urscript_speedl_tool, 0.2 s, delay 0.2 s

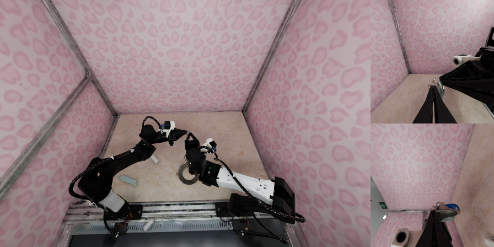R 20 573 393, -8 6 99, 4 100 -5, 1. L -10 581 417, 98 -10 16, 17 8 -98, 3. Camera 888, -1 77 63, 100 1 0

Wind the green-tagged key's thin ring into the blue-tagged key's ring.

speedl(in_tool([-0.002, 0.000, -0.001, -0.01, 0.00, 0.01]), a=5) # right
rq_move(255) # right
speedl(in_tool([-0.001, -0.001, 0.002, 0.00, -0.02, -0.01]), a=5) # left
rq_move(255) # left
